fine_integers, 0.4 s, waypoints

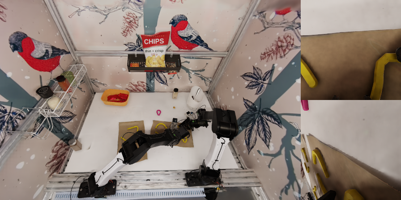R 355 -255 20, 20 80 -57, -14 -55 -82, 0. L 318 -183 16, 69 -16 -71, -23 -97 -1, 23. Camera -112 35 858, 67 -7 -74, -8 -100 2
35451,-25455,2022,-21660,2741,-1374,0,31764,-18270,1591,28107,-3330,11630,2282

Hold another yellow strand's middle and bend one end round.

35336,-25522,1749,-21812,2701,-1387,0,32021,-18498,1806,27911,-3216,11733,2297
